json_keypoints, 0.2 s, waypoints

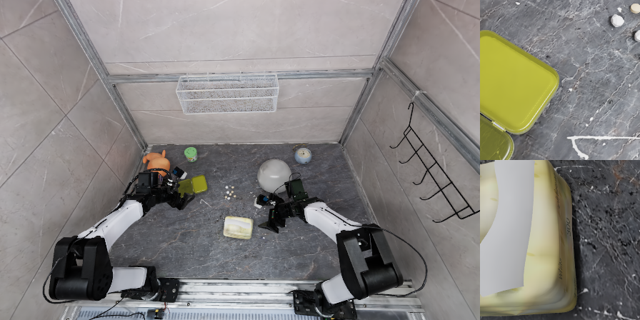R 277 -94 91, 12 74 -67, 99 -13 3, 93. L 345 241 128, 59 -44 -67, -57 -82 4, 94. Camera -99 -57 876, 64 8 -76, 8 -100 -4
{"right": {"points": [262.6, -182.4, 171.5, 221.0, -86.8, 89.5, 332.9, -101.5, 93.4]}, "left": {"points": [274.0, 294.4, 208.2, 313.1, 194.4, 130.0, 377.6, 288.3, 125.2]}}

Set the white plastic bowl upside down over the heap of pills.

{"right": {"points": [287.5, -223.0, 173.7, 242.3, -129.4, 91.1, 355.7, -137.4, 98.4]}, "left": {"points": [314.6, 256.8, 203.6, 344.9, 152.8, 126.7, 420.7, 237.8, 126.0]}}
